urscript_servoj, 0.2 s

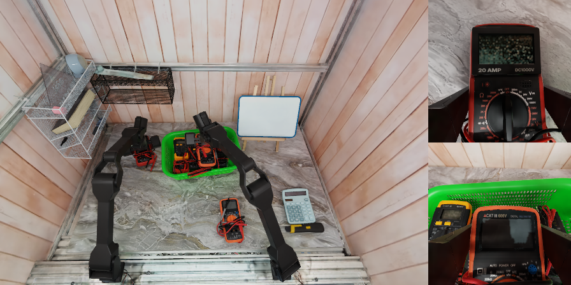R joints 31 135 125 -43 8 21, 529 -18 129, 58 18 -79, 15 -98 -11, 76. L joints -3 141 116 -43 -13 -22, 560 309 17, 37 20 -91, 37 -93 -5, 86. Camera -116 -59 907, 63 -1 -78, -1 -100 0
servoj([0.5381, 2.3530, 2.1812, -0.7530, 0.1452, 0.3728]) # right
rq_move(29) # right
servoj([-0.0584, 2.4558, 2.0234, -0.7584, -0.2198, -0.3823]) # left
rq_move(1) # left

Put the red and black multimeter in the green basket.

servoj([0.5377, 2.3706, 2.1907, -0.7632, 0.1397, 0.3665]) # right
rq_move(148) # right
